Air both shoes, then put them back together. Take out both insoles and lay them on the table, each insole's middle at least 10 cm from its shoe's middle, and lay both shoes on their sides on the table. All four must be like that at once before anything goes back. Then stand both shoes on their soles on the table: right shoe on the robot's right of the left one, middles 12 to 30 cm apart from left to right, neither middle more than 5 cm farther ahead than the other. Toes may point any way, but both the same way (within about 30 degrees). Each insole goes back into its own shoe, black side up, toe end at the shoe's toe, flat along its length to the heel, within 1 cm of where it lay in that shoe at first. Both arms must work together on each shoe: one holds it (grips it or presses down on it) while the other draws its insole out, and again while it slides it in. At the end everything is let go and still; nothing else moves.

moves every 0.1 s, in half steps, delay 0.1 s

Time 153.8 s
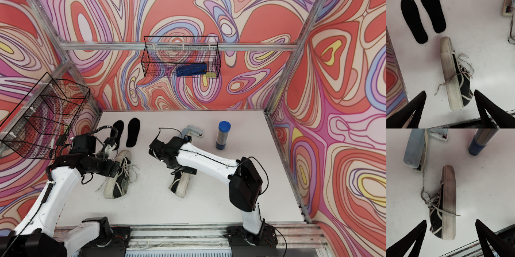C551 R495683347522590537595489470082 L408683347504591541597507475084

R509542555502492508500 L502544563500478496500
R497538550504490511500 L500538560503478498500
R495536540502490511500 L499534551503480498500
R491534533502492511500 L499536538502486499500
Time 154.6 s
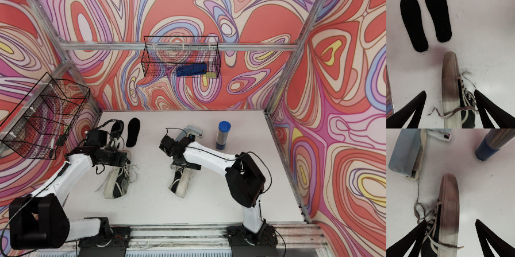C551 R498693357518590539596492474082 L409692360503590543599504486084

R495526512 L497538499494496501500
R500528512 L498542497494496501500
R502530511 L499544494494496501500
R502530511 L500542496494496501500
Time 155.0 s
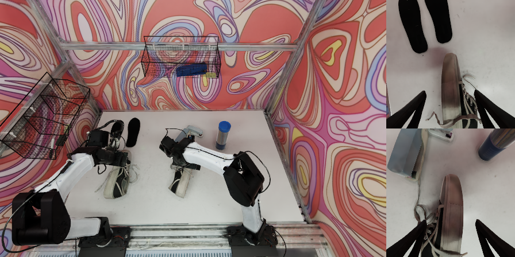C551 R497695358518590540596493474082 L409694362503590544599504486084

R499530510 L500542496494496501500
R498524508498498504460 L499536494494496501460
R498518508498498504460 L497532490492496502460
R499514505498498504460 L498526489492498502460
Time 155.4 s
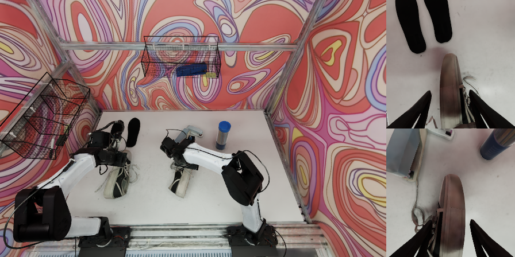C551 R497697359517590540596493474047 L409696363503590544599504486045

R502514503497500502460 L496526489492498502460
R505516501496500500460 L495526487493496504461
R507516500496500500460 L495526487493496504461
R507516500496500500460 L495526487492496502461
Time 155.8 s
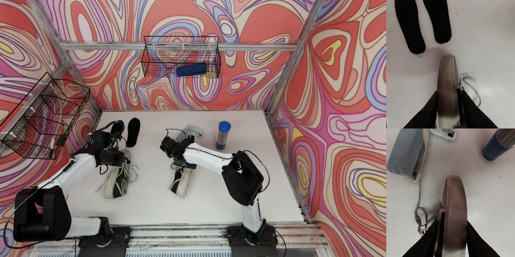C551 R496697359516590541596494474044 L409696363503590544599503486039

R507516500 L495526487492496502490
R506516499 L495526487492498502490
R507516500 L495526487492498502490
R507516500 L495526487492498502490
R507516500 L496526489492498502490
R507516500 L496526489492498502490
R507516500 L496526489492498502490
R507516500 L495526487492498502490
R504488500 L495498491492498502490
R502462499 L497470495492498502490
R499454503498502508490 L508456502491498496490
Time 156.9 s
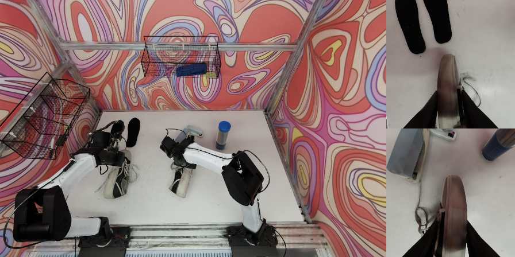C551 R497696359516590540596494474040 L409696362503590543599503486038

R496450509504504519461 L519442510492500491462
R491462517510506533461 L539458516493502476469
R490464522517508546462 L561476518490506462469
R484464528522510554490 L580488519488508451469
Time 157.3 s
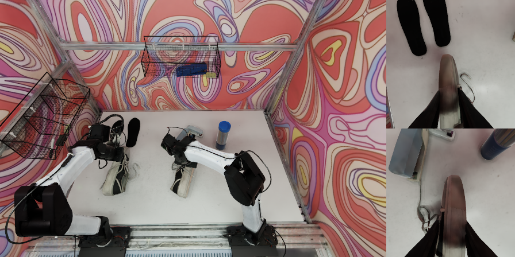C551 R498695359512592538596499473040 L412691365508591540599497487032

R473464534526512561490 L589488523490510446490
R461462541530512564490 L594480527492510442490
R456460544532512567490 L596474530495508438490
R454454548533512569490 L599472531495508438490
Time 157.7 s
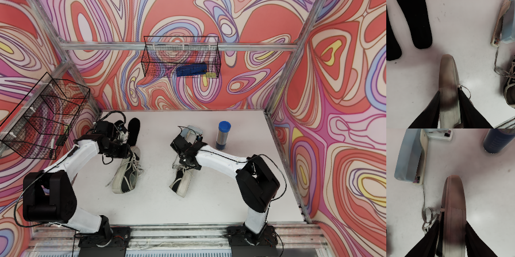C551 R499697359498590544593518468040 L422693369530590532595474485032

R451450551533512573490 L601470532495508436490
R445450557534512575490 L602466533497510435490
R439450563536512579490 L602462536497510435490
R435452563538510578490 L596460535497510435490
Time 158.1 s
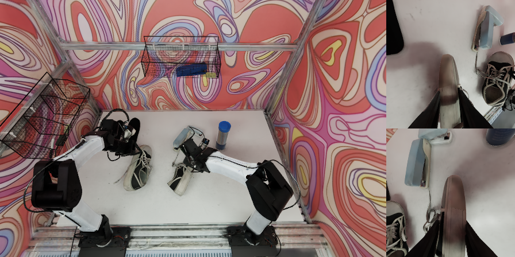C551 R501697360484585550585538464040 L434694373551582526586451485032

R433454564539510577490 L592460532498510437490
R500500500500500500490 L500500500500500500490
R500500500500500500490 L500500500500500500490
R501492495493498492490 L495494496
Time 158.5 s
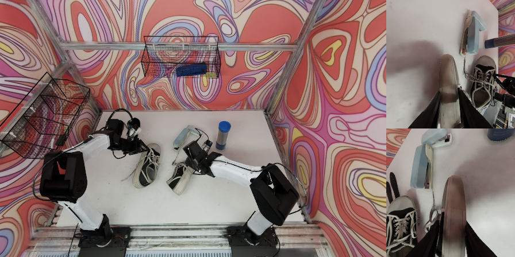C551 R500697360482584552583541463039 L439697375559577524581443486032

R508494493 L509486495501502495490
R506492494 L509484495500502493490
R504492495 L509484495500502493490
R506492494 L509484495500502493490
R493484504507498512490 L520480498498504485490
R480474514513498527490 L529476502497506474490
R470478520520498539490 L536478507495506468490
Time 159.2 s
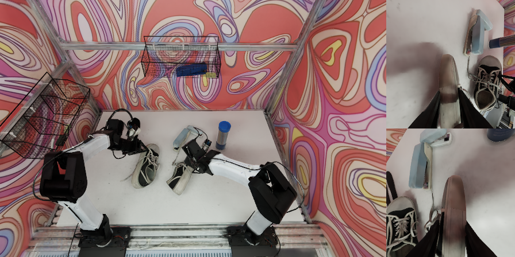C551 R501697360481583552583542463039 L439697375560577524580442486032

R453480527524498551490 L541484511492506463490
R440484539529498559490 L542486517491506461490
R425488550532496567490 L543484519493506460490
R423490551528496560490 L533482518497504467490
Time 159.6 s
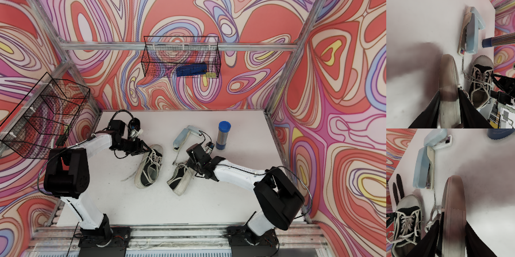C551 R502697359475578557579550465039 L444699376569570519572432487032

R500500500500500500490 L500500500500500500490
R500500500500500500490 L500500500500500500490
R494492506
R492492507503500505490
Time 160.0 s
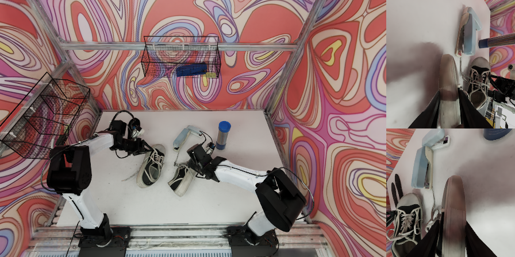C551 R503697358477580556580548464039 L445699377571568518570430487032

R492492507503500505490
R491474508503500505490 L499498498500500500514
R488456511503500505490
R483446514502500508490 L491506501500500500511
R475438521507500512490 L483514503
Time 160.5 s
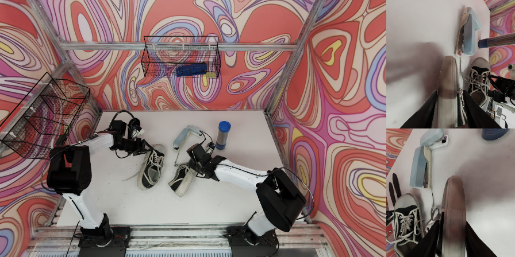C551 R504697357480582553582544463039 L445699377571568518570430487044

R465444532513500523490 L477522504498500501512
R456454537518498531490 L475530505498500501512
R451464540521498536490 L480534502500502507518
R444468544523498540490 L487534501502504511512
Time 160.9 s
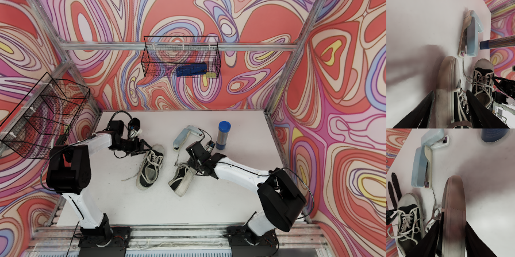C551 R502695358477581553581547464039 L441701378571568520571430489061

R444472546524498542490 L489532502505504516518
R443470549525500543490 L487536501505504520512
R443468549524500546490 L487540501504502523518
R441464550524500546490 L486542499503502526512
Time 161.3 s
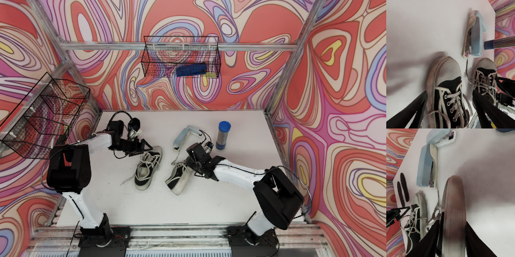C551 R499698360470577556576555466039 L439703379566572521575435487084

R439460551527498547490 L486528499504502528508
R439462551527498547490 L484510500505502529500
R449466543523498540490 L479478500508502534500
R457470538520498535490 L478444501510502538500
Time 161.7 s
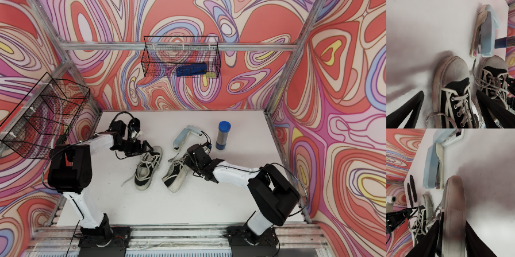C551 R495698363463570560570564469039 L438706378557579521582444487091

R464474530517498529490 L476414507513502539500
R469478527515498526490 L474400511514502540500
R470480524513498523490 L473420502509500536500
R474484522510498522490 L458458499513492534484
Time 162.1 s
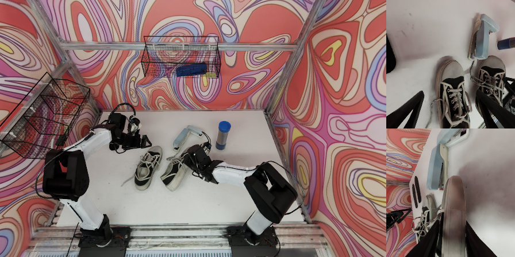C551 R494699364460567562568567471039 L436690382544585529589459481091

R474490519510498522490 L445488501521484532484
R476490518509498520514 L434508510530478531476
R478490517508498518500 L430514527539474531484
R488496511507498517508 L428510544546472529476
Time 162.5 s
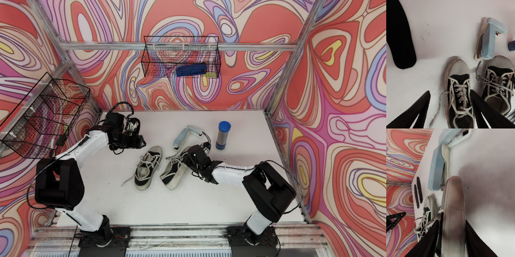C551 R492699365458565563566570472051 L430691379531587539595473484061

R502504503506498515500 L424504556551468528484
R509504499508498514507 L422496561555468528491
R509502499508498514509 L421490564558468529500
R500494504508496509516 L421484564560468528500
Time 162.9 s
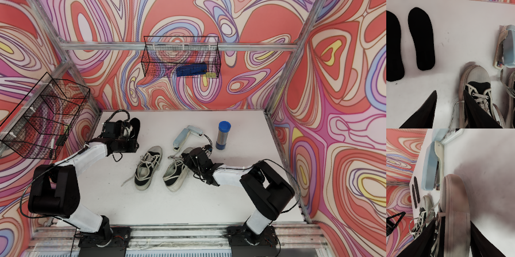C551 R496705363459567562566568469057 L421696383515580558599487492045

R494486510506496506512 L420480562560466528500
R493488511504496500517 L439470554549474520500
R494492510502496496512 L458464543536482514500
R493494511502496492517 L473464534526488508500
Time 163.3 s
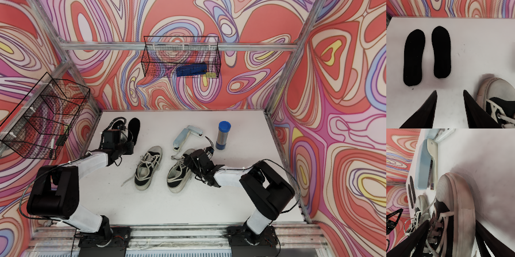C551 R497707362461570560568566468080 L414697388501568573600497501045

R494494513502496492512 L480478521516492507500
R496484514502498487507 L482488513510492506500
R499472514501498486500 L484492509507494505500
R498450513502498487500 L487496505505494504500
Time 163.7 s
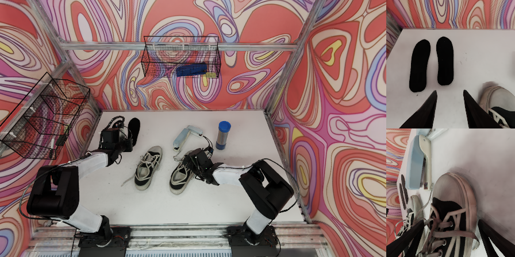C551 R498707363466575557573559465092 L412694390498564577600499503045

R503442505499496487500 L490500503
R506422499501496490500 L496502500
R506404499504496495500
R504404500 L499504498
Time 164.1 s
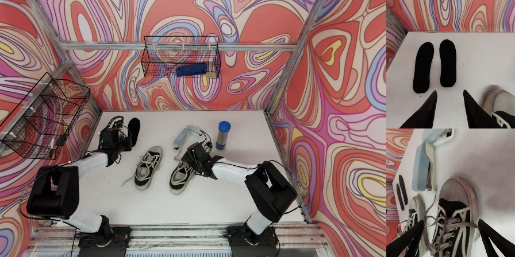C551 R499698363471578556576554464092 L411693391496563578600500505045

R510418494501492509483
R518434492498488517483
R523456484494482529465 L502504499
R523470484491478537473 L502504499
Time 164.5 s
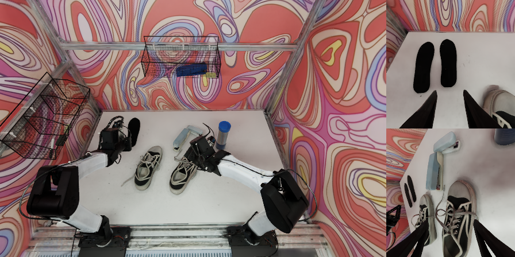C551 R503687362466577554574558465062 L411693391496563578600500505045

R515486478489472541460 L502504499
R504490479491470540472 L502504499
R494482482497472539486 L502504499
R484474488504476530500
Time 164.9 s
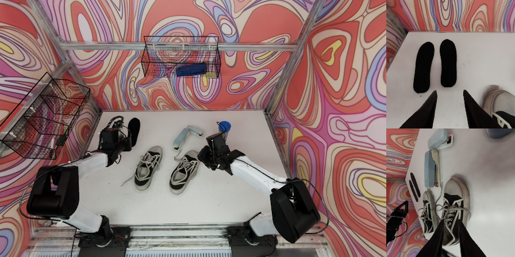C551 R510689359452576544567564462022 L411693391496563578600500505045

R483470494508478530485 L502504499
R486468496508480530484
R496472498506482531493
R496472498506482531500
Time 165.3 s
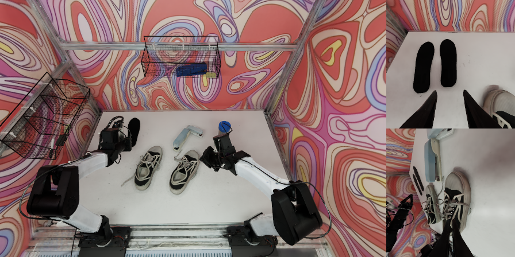C551 R511689357443572539562569463002 L411694391496563578600500505045

R492470498509482527505
R487470498512484521505
R484470500513486515500
R486472504514490513500
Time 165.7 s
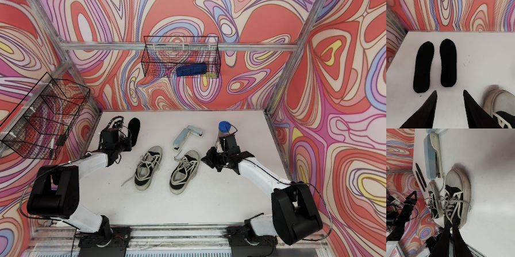C551 R511688356437569535559572464003 L411694391496563578600500505045

R488474507514492513500
R489476509513492511500
R491476508513492511500
R491478508512494509500
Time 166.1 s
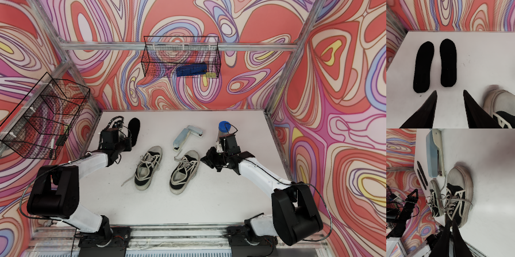C551 R510687356434567535558574467003 L411694390496563578600500505045

R494484506510496506500
R496492505506498503500
R499498503
hold
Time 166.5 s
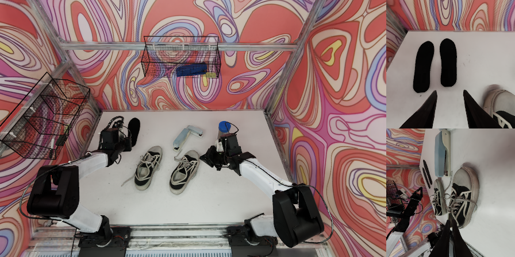C551 R509685357431563536556578471003 L411694390496563577600500505045

hold
hold
L498518524
L495536547500498500500
L492546569
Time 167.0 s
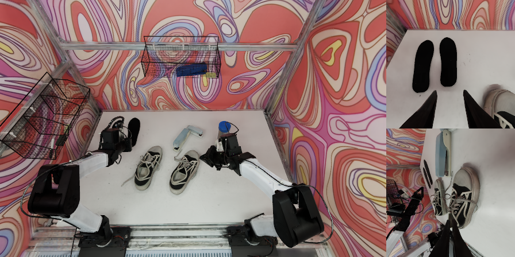C551 R509685357431563536556578472003 L411699391496566575600500506045

L492516562509496499500
L492502569516496500500
L493504576518496499500
L493512576516496500500
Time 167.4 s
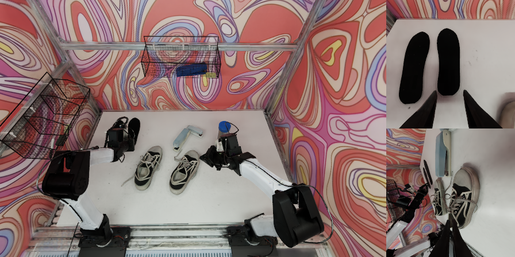C551 R509685357431563536556578472003 L410707399495567574600501506045

L493522557513496499500
L494520542513496499500
L495510531513496499500
L494506522513498499500
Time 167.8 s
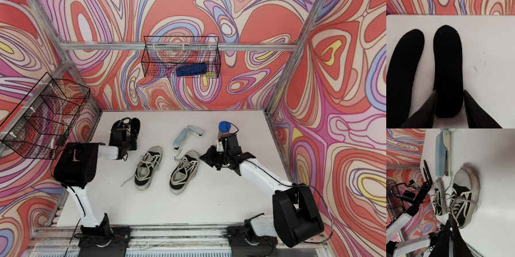C551 R509685357431563536556578472003 L410716404495567574600501507045

L495504512512496500500
L495512503509496499500
L496522493506498499500
L497530488
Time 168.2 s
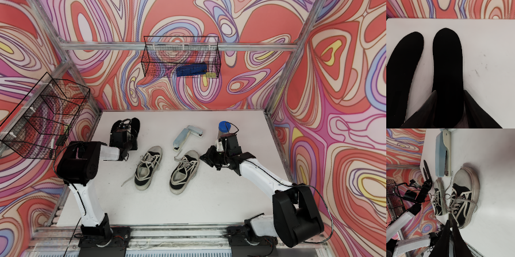C551 R509685357431563536556578472003 L410716405495563578600500507045

L496532486
L497536483
L497542479493498500500
L497548474491498501500
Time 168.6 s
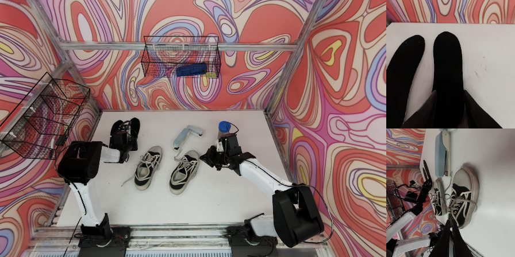C551 R510685357432563536556577471003 L410715406494559581600500507045

L498550473488498500500
L497552471486498499481
L499556470484498500481
L501558469483498498473
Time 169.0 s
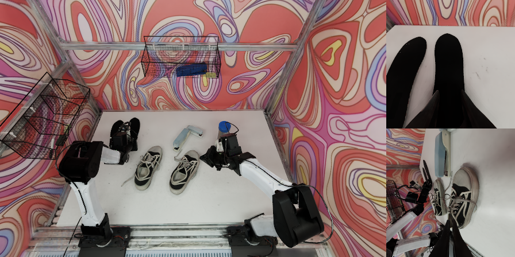C551 R510685357432563536556577471003 L409715406493556582600500508027

L503562466483500498482
L503562466480500498481
L503568461477500497486
L505568460476502498494
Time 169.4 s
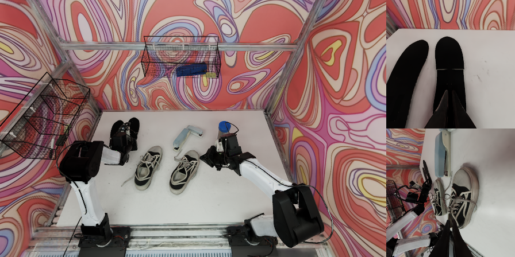C551 R510685357432563536556577471003 L408715407492554584600500509006

L505568460476502498494
L508568461474502499494
L507568459474502499494
L505568460474502499494
L503568461474500499494
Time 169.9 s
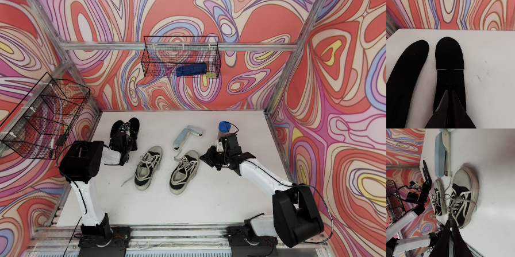C551 R510685357432563536556577471003 L408715407492553584600500509006

L504564463476502498494
L504564463476502498494
L504564463476502498494
L506564462476502498494
L506564462476502498494
L505520465474502499494
L507474468474502499494
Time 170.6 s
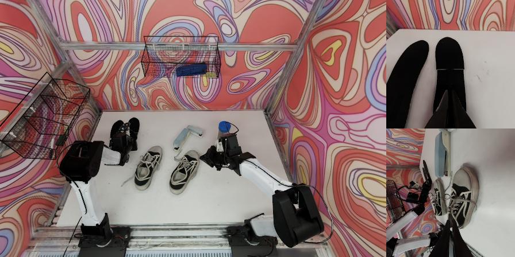C551 R510685357432563536556577471003 L408715407492553584600500509006

L506432471474502499494
L505390481483502498494
L508352498
L512334505
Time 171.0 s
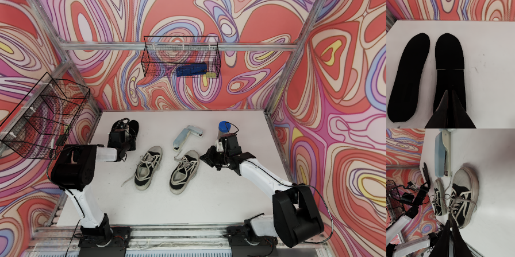C551 R510685357432563536556577471003 L408706402492565576600501509006

L525348483499506498494
L535366461491510501494
L549396442485516502494
L555414431483518503494
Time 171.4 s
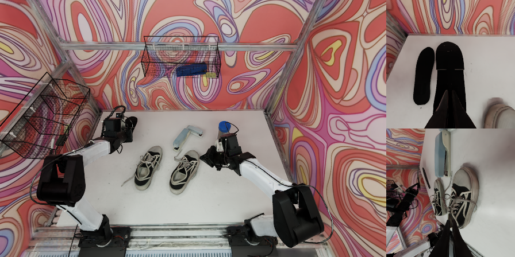C551 R510685357432563536556577471003 L412688399495568573600502505006

L554428430481518504494
L554430430483518503494
L552424431486516504494
L552420431488516503494
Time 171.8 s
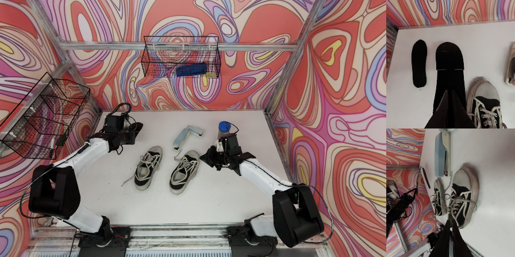C551 R510685357432563536556577471003 L421683387500578562600504496006

L535430452496512500494
L532432452496510500494
L535434445494510501494
L546424436492514502494
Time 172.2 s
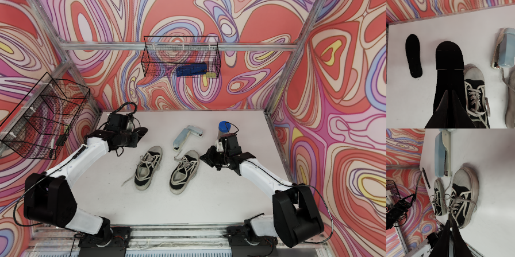C551 R510685357432563536556577471003 L427679378503584554599505488006

L539426455500510500494
L532428452499508498494
L531432445495506499494
L541426435491510501494
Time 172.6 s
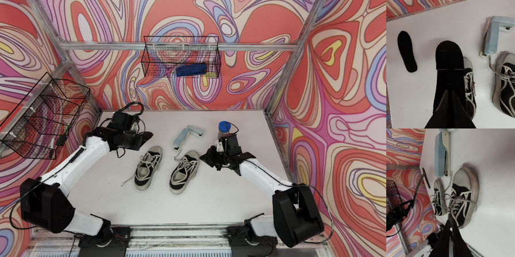C551 R510685357432563536556577471003 L434674370505588547598505479006

L532432452499506498494
L529434446497506499494
L528438440493506500494
L537428432491508501494
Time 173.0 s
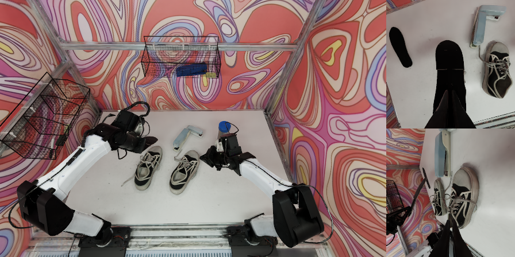C551 R510685357432563536556577471003 L441668362507592540596504472006

L528440449496506500494
L525450444491504501494
L527454438488506503494
L535448436487508501494
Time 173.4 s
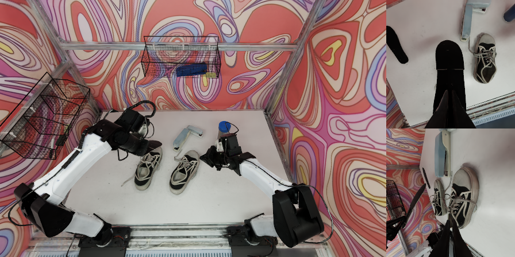C551 R510685357432563536556577471003 L447662353509594533594503466006

L528456449491506501494
L519462452491502501494
L514468457491502501494
L519466461492502498494
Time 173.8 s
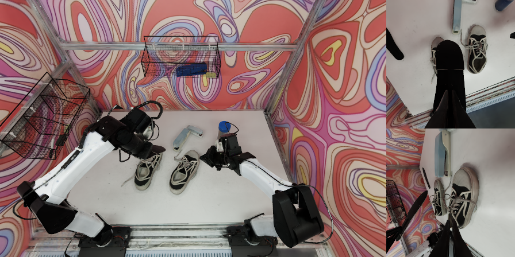C551 R510685357432563536556577471003 L452657346508596526592503461006

L517468465494502497494
L513470470
L510472473498500497494
L510472478500500496494
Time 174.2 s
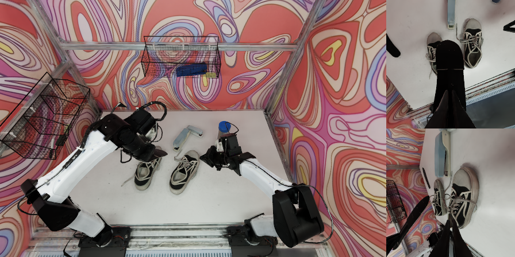C551 R510685357432563536556577471003 L455655342508597522591502459006

L511472482500500496494
L511474482500500496494
L511474482500500496494
L508476486
